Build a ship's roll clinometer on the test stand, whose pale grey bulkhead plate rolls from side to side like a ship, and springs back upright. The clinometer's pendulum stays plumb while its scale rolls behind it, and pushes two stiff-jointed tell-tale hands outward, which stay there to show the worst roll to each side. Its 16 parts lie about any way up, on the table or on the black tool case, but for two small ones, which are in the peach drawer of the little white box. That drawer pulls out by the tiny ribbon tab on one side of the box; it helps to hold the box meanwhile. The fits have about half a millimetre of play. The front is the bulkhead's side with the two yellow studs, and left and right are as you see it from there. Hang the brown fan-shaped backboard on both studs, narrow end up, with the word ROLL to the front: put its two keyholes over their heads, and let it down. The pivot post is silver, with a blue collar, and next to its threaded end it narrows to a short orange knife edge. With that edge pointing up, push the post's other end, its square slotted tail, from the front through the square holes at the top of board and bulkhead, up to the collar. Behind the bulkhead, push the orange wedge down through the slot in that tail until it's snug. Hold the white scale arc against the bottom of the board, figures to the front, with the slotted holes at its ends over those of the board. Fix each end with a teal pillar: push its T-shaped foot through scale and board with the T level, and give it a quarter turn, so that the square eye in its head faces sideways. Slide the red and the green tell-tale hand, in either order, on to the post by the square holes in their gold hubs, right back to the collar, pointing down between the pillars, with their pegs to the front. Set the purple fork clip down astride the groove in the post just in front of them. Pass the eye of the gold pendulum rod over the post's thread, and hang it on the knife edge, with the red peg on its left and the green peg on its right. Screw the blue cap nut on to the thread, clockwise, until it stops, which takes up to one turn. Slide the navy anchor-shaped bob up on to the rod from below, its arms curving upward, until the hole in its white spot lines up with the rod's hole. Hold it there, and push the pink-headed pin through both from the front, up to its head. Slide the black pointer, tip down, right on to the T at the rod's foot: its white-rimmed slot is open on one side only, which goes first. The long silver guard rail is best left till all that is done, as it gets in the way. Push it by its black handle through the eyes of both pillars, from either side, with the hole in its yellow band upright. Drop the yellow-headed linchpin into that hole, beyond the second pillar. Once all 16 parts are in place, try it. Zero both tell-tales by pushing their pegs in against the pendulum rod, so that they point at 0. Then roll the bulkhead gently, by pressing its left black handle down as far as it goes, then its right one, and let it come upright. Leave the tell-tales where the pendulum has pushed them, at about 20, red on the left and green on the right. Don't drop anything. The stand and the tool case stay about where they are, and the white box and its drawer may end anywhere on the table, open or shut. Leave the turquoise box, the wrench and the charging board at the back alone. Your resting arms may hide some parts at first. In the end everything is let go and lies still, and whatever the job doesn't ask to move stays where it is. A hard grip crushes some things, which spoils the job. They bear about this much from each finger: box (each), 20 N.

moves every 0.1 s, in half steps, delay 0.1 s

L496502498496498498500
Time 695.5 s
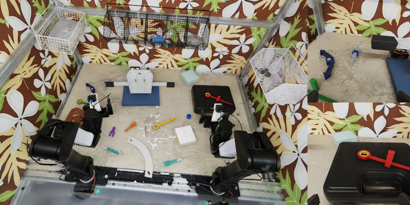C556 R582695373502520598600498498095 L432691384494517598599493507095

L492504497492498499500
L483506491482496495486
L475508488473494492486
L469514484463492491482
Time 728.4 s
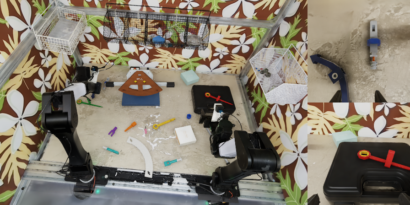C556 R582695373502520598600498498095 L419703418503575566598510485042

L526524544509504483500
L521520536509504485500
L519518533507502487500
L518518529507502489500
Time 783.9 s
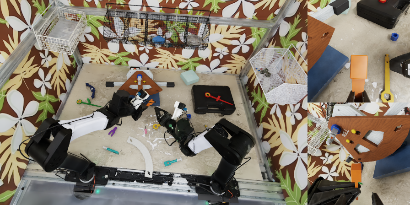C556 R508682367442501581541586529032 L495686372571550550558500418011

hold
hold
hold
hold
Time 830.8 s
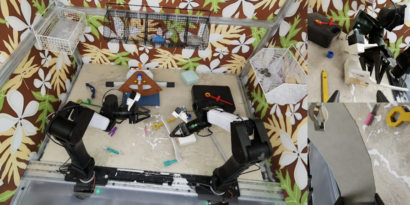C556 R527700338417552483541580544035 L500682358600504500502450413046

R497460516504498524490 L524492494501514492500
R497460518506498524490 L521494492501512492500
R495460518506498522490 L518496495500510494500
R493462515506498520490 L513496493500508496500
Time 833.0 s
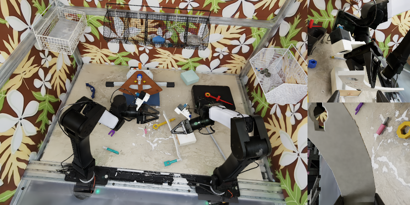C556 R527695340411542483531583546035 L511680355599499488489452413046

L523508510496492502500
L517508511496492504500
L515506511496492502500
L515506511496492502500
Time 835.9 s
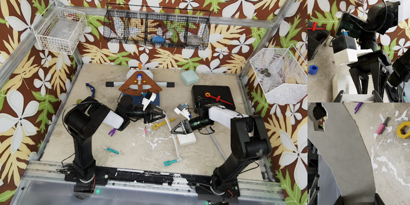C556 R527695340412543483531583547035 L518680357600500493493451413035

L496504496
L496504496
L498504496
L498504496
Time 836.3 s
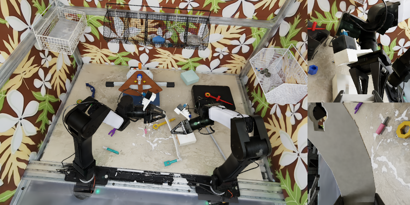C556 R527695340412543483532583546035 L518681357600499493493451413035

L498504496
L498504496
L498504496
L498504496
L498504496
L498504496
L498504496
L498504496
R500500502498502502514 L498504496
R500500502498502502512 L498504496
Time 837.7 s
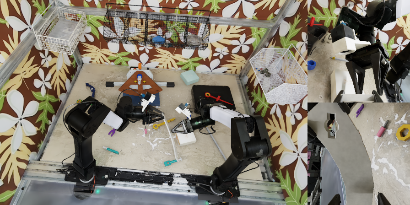C556 R527694341410541484530584545046 L516682355600500491492449414035

R498508496 L506490505
R500508496 L505490508
R504506498 L505490508
R508504499 L505490508
R520498502 L502490506
R532492503 L502492502
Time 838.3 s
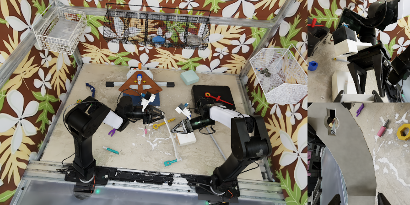C556 R527694340410541484530584545046 L517682356600500492493450414035

R541490507 L502494498
R542494503 L500496498
R536498493498496496500 L500496498
R529498490496496496500 L500496498
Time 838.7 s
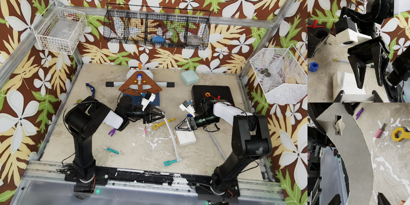C556 R533691343410541486531583546046 L517682357600500492493450414035

R525498490496496496500 L500496498
R521500492496496496500 L500496498
R522502494496496496500 L500496498
R522500494496496496500 L500496498
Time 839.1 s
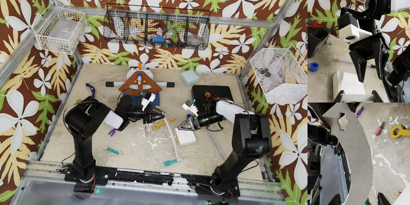C556 R535690343410542485531583547046 L517682357600500492493450414035

R522500496 L500496498
R516502495
R511506493496498498500
R507508491494498498500
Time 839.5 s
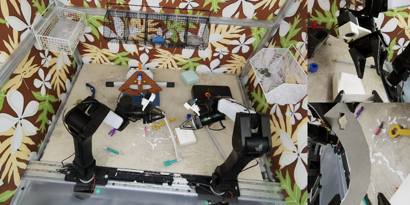C556 R537689343410542485531583547046 L517681356600500492493450413035

R507508493494498498500
R507508493494498498500
R507508493494498498500
R506506496
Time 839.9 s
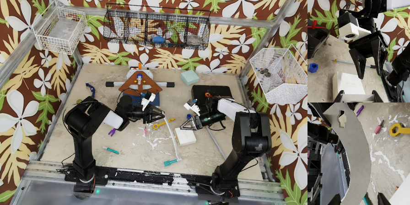C556 R538690342411542484530583546046 L517681356600500492493450413035

R504502498
hold
hold
hold
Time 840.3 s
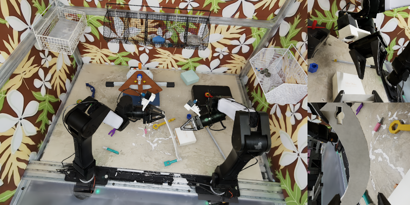C556 R538690342411542483531584546046 L517681356600500492493450413035

hold
L493502507498494502490
L483502513496490502490
L462508531490478503490
L443520545482466505490
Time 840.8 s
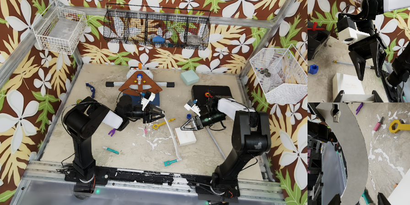C556 R538690342411542483531584546046 L516680357600499494495451413035

L431526560476456506490
L427522564474454506490
L427520564474452504490
L425522566472452504490
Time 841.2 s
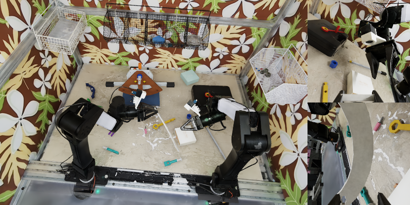C556 R538690342411542483531584546046 L505682365599502516515444418035

L446524547476464504490
L446526547474462504490
L438530547472460504490
L426530552470452502490
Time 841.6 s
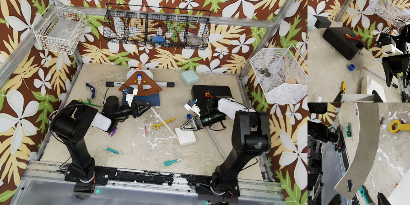C556 R538690342411542483531584546046 L497683372594505534530438427035

L420532557470448500490
R490504495504500498500 L424532550470448500490
R477508492508500497500 L426532548470450498490
R455514484518498497495 L424530548470448498490
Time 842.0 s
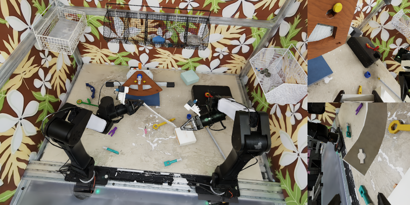C556 R538691343411543484532583546046 L486685380582511556547432444035

R436516473526498496495 L420532551470446498490
R426514476534498495493 L418534549470444498490
R425516488538502495500 L416536549470444498490
R424518498542504495493 L415538545470444498490
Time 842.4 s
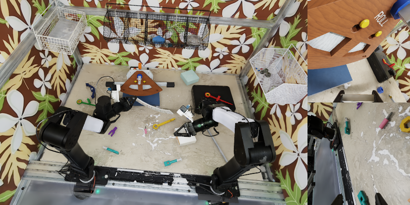C556 R527694335413547484531577556038 L476687388566517573558427464035

R420520502544506496495 L415538545470446496490
R437510511536508499500 L435530535476458498490
R433506515540510501495 L445522535482464497490
R425504514542510501495 L453512536486468497490
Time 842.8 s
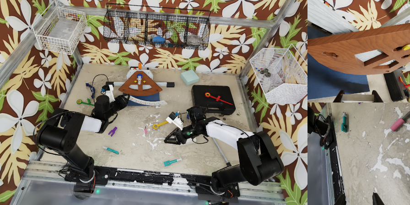C556 R517699331416553489533567566032 L467692392549527583564424487035

R424504506544510500500 L455506536490470497490
R416500505546508504500 L461504537492476497490
R417496511549512506500 L469506537494482496490
R412494509549512506500 L477506538494486496490
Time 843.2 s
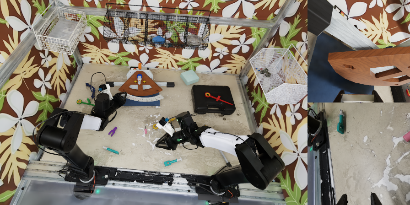C556 R505703326418557496534553578030 L462691396540528587564424495035

R410498505549512506500 L483512534494490496490
R412502505547512506500 L486518527492492499490
R414502507547514508500 L488520521492494499490
R412498505547514508500 L489518517494496498490
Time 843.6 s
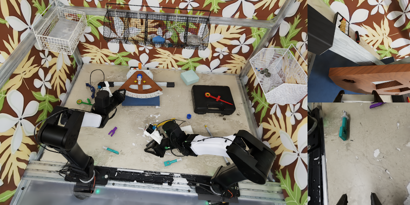C556 R492708321420560505533537587030 L461690399538529588564423497035

R408490505549514510500 L489516513494496498490
R413476511547512514500 L491516511494496498490
R415466517544512519500 L491516511496496498490
R425462518540512519500 L493514511496496498490
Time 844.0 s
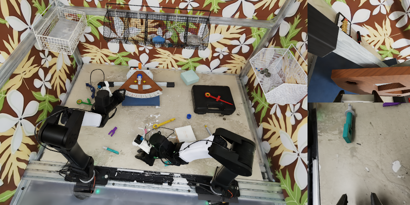C556 R481713317422561515534520592030 L461691400538529588564423498035

R435464513536510517500 L493512509
R443466509531506516500 L496502506
R450466508527506516500 L498498504
R457466510523506516500
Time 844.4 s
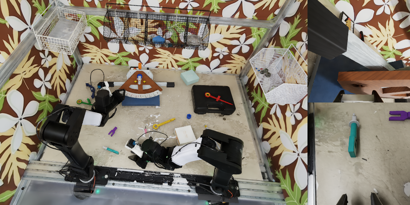C556 R474714317423559523535509593030 L460692401537530588564423500035

R465464509519504516500
R466464507517504517500
R466464505515504517500
R464466501515502515500
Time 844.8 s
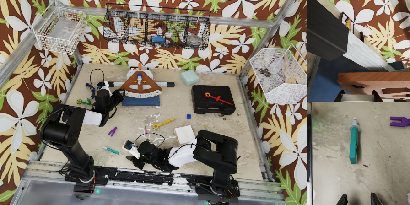C556 R472715317423558527536505593030 L460693401537531588564423500035

R464468499515502515500
R468468503515502515500
R474468504513502515500
R478466506511502515500
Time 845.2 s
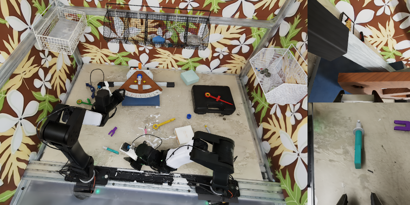C556 R470715316423558528535502594030 L460693401537531588564423500035

R478464506509502517500
R478464504509502517500
R480466504507502515500
R484474503505502512500
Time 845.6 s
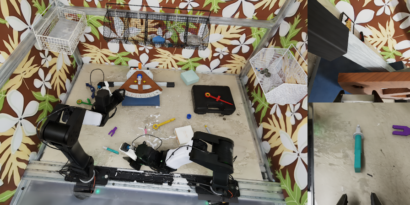C556 R468713317421554530536500593030 L460693401537531588564423500035

R490484503503502508500
R494490502
hold
hold
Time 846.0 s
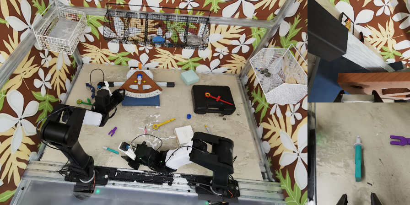C556 R467711317420550532537500593030 L460692401537530588564423500035

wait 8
R498506500
R492510503
R479518508
R469522513
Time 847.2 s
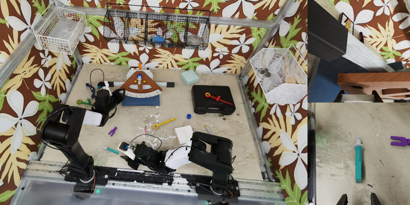C556 R465712318420551532537500593030 L460692401537530588564423500035

R475516510
R479510512500502502500
R481506514
R479506516
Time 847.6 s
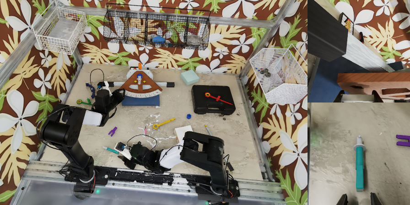C556 R461715319421552531537500593030 L460692401537530588564423500035

R487504513
R489502511
R487500511
R483502511
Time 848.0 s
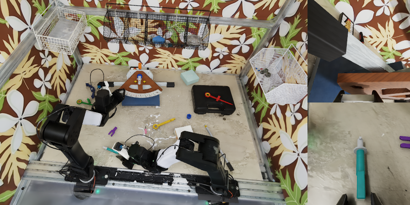C556 R459717320421552531537500593030 L460692401537530588564423500035

R487502511
R491502509
R493502509
R495500508
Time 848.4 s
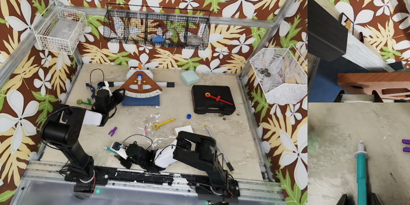C556 R457718320420552531537500593030 L460692401537530588564423500035

R497500508
R500502506
R500502506
R500502506
R502502506
R502500506
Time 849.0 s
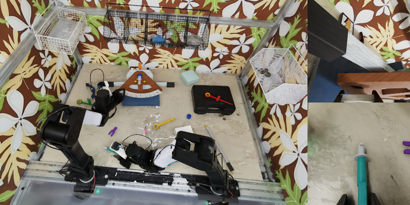C556 R456718320420551532537500593030 L460692401537530588564423500035

R502500506
R502502504
hold
hold
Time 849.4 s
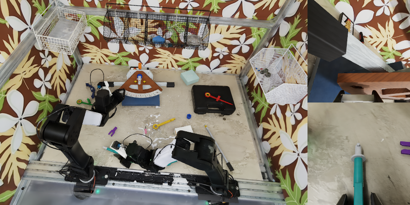C556 R456718321420551532537500593030 L460692401537530588564423500035

hold
R502502498500500498470
R502502498500500498470
R502502500500500498489
